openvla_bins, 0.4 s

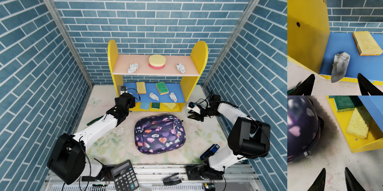R 337 142 798, -61 28 74, 36 -74 57, 37. L -124 20 761, -9 -39 92, 100 -6 8, 83. Camera 798, 1 -64 -77

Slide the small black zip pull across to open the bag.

119 127 122 129 109 91 100 128 128 128 128 128 128 225
